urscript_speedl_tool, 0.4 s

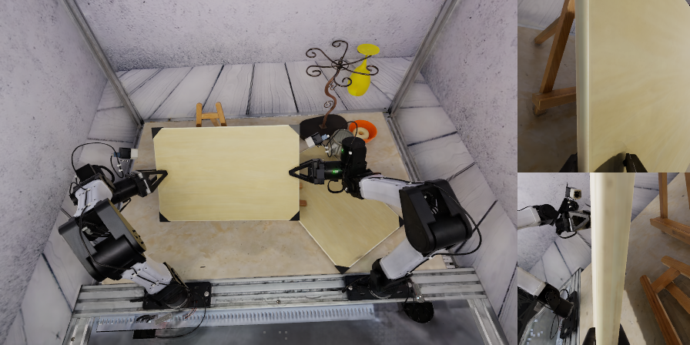R 92 692 462, -99 11 4, 11 72 68, 10. L -326 698 467, 71 27 65, 66 -56 -49, 29. Camera 891, -2 83 55, 100 2 0

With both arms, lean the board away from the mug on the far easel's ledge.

speedl(in_tool([0.096, 0.041, 0.039, 0.00, 0.00, -0.15]), a=5) # right
rq_move(255) # right
speedl(in_tool([0.087, -0.058, 0.031, -0.03, 0.12, 0.11]), a=5) # left
rq_move(190) # left
